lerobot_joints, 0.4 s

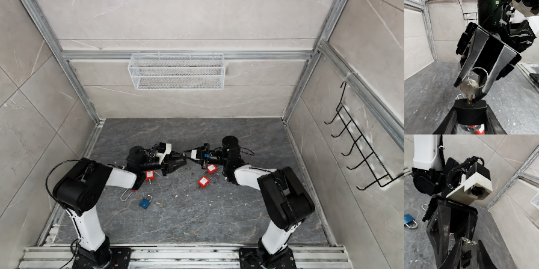R joints 24 98 47 46 -57 -36, 331 -1 225, 15 99 -5, 85 -10 52, 16. L joints -22 108 42 68 61 -1, 332 15 185, 14 -99 0, -99 -14 0, 32. Camera -120 -65 880, 65 0 -76, 0 -100 0
{"right_j1.pos": 24.3, "right_j2.pos": 98.1, "right_j3.pos": 47.1, "right_j4.pos": 45.6, "right_j5.pos": -56.7, "right_j6.pos": -36.0, "right_grip.pos": 16, "left_j1.pos": -21.7, "left_j2.pos": 108.2, "left_j3.pos": 42.3, "left_j4.pos": 67.7, "left_j5.pos": 60.5, "left_j6.pos": -1.4, "left_grip.pos": 34}

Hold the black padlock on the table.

{"right_j1.pos": 24.6, "right_j2.pos": 97.7, "right_j3.pos": 47.2, "right_j4.pos": 38.1, "right_j5.pos": -56.1, "right_j6.pos": -38.0, "right_grip.pos": 1, "left_j1.pos": -21.4, "left_j2.pos": 108.2, "left_j3.pos": 42.3, "left_j4.pos": 67.6, "left_j5.pos": 60.4, "left_j6.pos": -1.4, "left_grip.pos": 0}
